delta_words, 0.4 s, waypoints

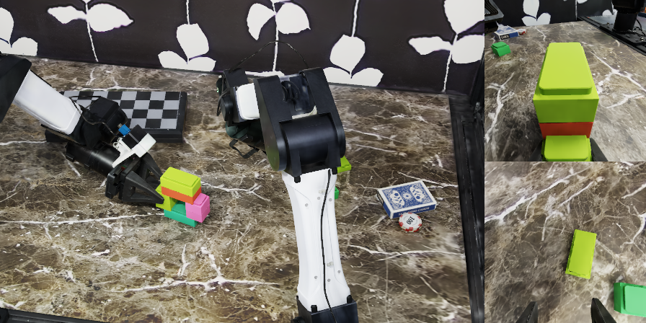R 108 874 1001, 61 68 41, 56 1 -83, 43. L -149 893 905, 87 25 -43, -44 -1 -90, 31. Camera 937, 0 67 74, 100 0 0

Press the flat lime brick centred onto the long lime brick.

R right 27 down 3 away 2 cw 11 tipright 2 open 1 L right 0 tipaway 0 close 31
